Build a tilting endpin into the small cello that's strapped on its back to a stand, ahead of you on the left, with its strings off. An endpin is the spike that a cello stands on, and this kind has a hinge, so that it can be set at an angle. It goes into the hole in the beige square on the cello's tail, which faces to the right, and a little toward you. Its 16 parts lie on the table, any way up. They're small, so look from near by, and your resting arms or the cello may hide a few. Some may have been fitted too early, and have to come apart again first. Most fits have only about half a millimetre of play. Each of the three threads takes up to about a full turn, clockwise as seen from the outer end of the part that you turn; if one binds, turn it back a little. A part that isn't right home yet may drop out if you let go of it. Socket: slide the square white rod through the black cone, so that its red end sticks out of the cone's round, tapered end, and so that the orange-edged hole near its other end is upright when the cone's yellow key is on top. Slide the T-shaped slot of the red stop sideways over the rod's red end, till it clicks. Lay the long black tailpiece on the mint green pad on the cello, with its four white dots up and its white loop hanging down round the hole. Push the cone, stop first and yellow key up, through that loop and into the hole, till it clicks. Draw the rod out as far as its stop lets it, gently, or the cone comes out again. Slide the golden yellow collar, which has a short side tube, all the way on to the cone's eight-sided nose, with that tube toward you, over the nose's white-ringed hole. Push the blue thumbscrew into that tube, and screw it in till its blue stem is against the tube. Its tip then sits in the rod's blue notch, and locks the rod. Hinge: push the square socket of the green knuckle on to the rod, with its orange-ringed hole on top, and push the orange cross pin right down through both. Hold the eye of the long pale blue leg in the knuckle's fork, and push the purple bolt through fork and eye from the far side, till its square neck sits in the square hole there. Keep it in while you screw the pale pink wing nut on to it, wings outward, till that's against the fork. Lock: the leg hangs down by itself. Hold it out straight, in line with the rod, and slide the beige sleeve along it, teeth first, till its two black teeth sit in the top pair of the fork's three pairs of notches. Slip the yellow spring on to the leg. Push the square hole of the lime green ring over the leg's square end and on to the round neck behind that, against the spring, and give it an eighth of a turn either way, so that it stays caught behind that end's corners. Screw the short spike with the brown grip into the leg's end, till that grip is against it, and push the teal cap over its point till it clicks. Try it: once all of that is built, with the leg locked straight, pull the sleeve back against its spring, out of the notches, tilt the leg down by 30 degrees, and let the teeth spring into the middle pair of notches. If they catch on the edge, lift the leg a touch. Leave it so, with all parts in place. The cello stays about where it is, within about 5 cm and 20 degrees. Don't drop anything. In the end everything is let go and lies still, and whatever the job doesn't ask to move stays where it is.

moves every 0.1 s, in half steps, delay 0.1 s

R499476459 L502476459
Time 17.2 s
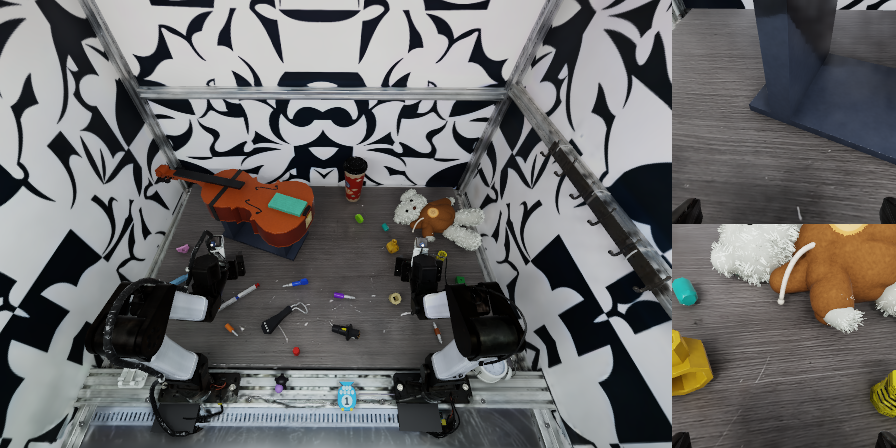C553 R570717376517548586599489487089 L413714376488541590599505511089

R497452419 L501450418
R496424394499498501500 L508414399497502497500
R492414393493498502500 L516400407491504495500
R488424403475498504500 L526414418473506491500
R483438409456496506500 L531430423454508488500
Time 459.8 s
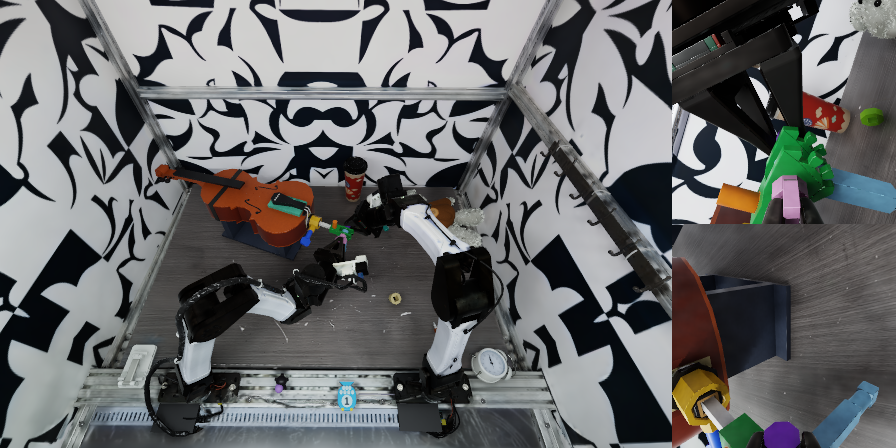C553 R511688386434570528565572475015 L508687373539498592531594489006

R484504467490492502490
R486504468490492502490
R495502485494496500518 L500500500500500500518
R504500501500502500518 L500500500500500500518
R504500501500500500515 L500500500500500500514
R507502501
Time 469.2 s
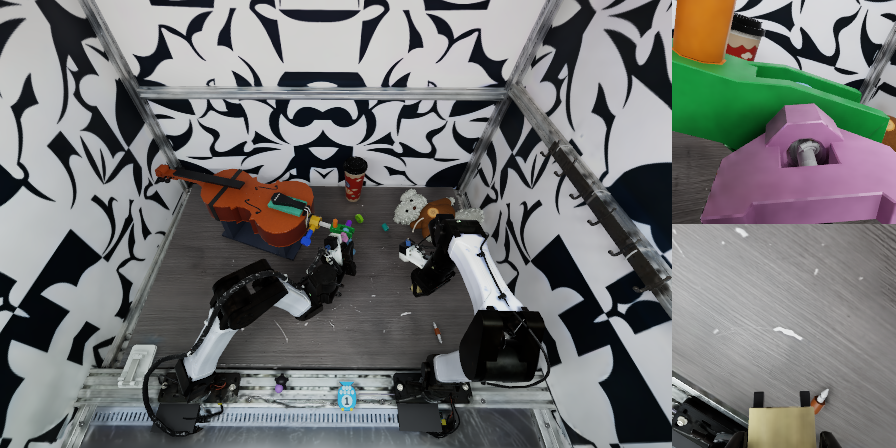C553 R562695334483598494580517557033 L515700379538500592587467464013

R473460489536464541490 L517488491476498446490
R469464504539466540490 L517486491476498446490
R465472527540466539490 L514484491476498446490
R463476547546466539490 L512482492477498447490
R463482571547466540490 L511480491476498449490
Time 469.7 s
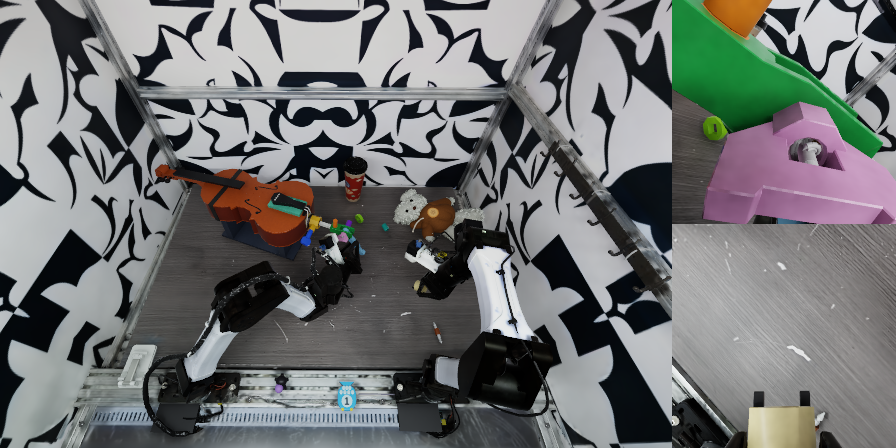C553 R561690334464593508565519573033 L519697378539499592571436470013

R463492588546468539490 L510480492476498449490
R468494574536474532490 L507484493480498463490
R467492578540478531490 L505482494481498464490
R466486582541478532490 L505482491480500466490
R469486577538482529490 L504484493481500470490
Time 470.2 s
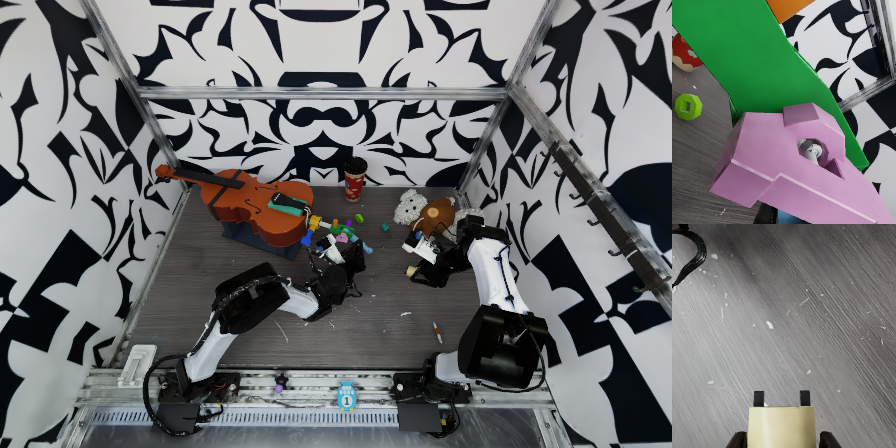C553 R557692346447583517549514586033 L521695377538498592550416478013

R459486576537484528490 L502484491483500471490
R448476572537486525490 L504484493483500471490
R444474568534486525490 L503484494483500474490
R445476558528488523490 L501486493485500478490
R460476542521494519490 L500490494488500486490
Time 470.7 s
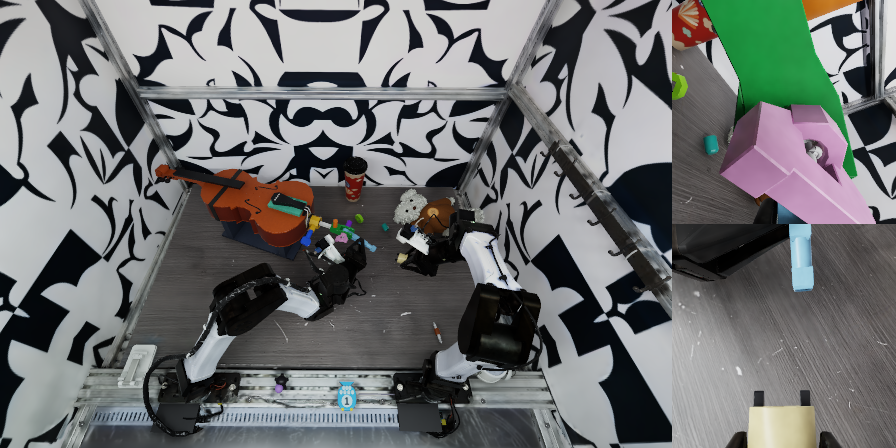C553 R552694358437574523540506591033 L523692376538498592533407484013

R462470533516498515490 L498488496488498484490
R462470525512498514490 L500488494486498482490
R459472519509498514490 L500488494488498481490
R463474518508500512490 L498488496488500484490
R465474517508502512490 L497488494488500484490
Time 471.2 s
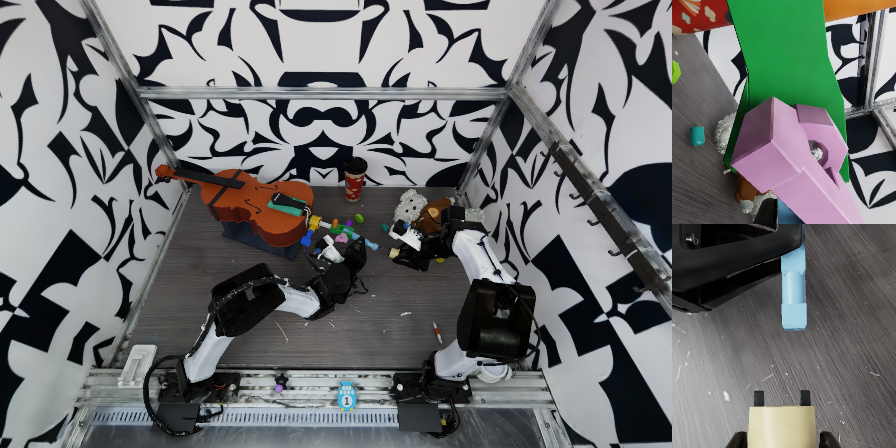C553 R546694362434571524537503593033 L523691376538498593522403489013

R472474513506502511490 L497492494490500491490
R479476511506500511490 L497488494486500482490
R483478507506500511490 L498484496483500474490
R485478505506500511490 L498482496483500471490
R485478505505500510490 L498486496486500479490
